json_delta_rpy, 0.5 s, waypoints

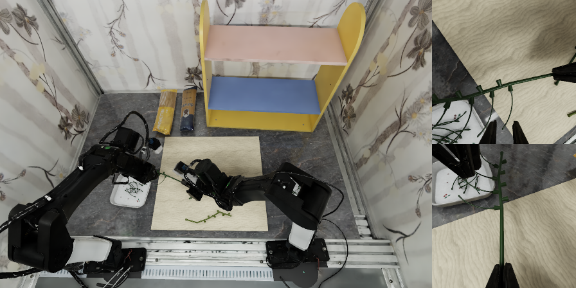R 247 73 65, 37 73 -57, 90 -44 0, 4. L 261 179 110, 16 -36 -92, -57 -80 21, 16. Camera -123 -50 894, 54 0 -84, -4 -100 -3

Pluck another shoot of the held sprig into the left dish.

{"right": {"position": {"x": -0.1, "y": -0.1, "z": -0.1}, "grip": 0.00}, "left": {"position": {"x": -3.5, "y": -17.6, "z": -19.9}, "rotation": {"roll": -1.7, "pitch": 1.8, "yaw": -10.2}, "grip": 0.18}}
